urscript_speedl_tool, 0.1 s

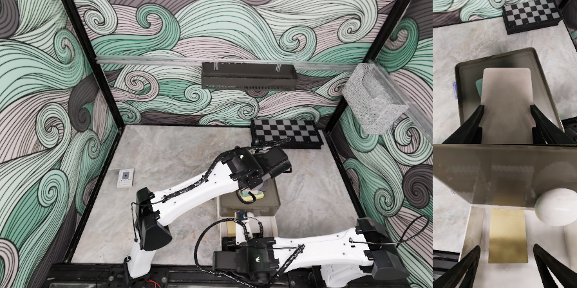R 93 751 246, -7 76 64, 99 0 12, 82. L 123 617 401, 13 81 57, 98 0 -22, 58. Camera 877, 2 75 66, 100 -2 0

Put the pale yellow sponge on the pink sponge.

speedl(in_tool([-0.043, 0.024, 0.046, -0.09, 0.00, -0.04]), a=5) # right
rq_move(27) # right
speedl(in_tool([0.002, 0.000, 0.005, 0.03, 0.01, 0.01]), a=5) # left
rq_move(109) # left
